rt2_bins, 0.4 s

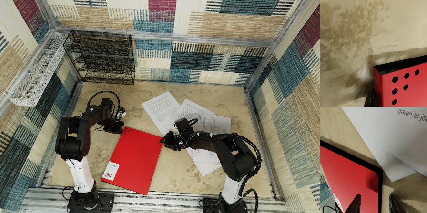R 298 -16 24, 13 66 -74, -20 -71 -68, 35. L 356 229 19, 6 -37 -93, -28 -90 34, 0. Camera -110 11 967, 57 0 -82, 4 -100 3

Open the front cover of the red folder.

0 128 128 128 128 129 128 157 128 128 128 128 128 128 255
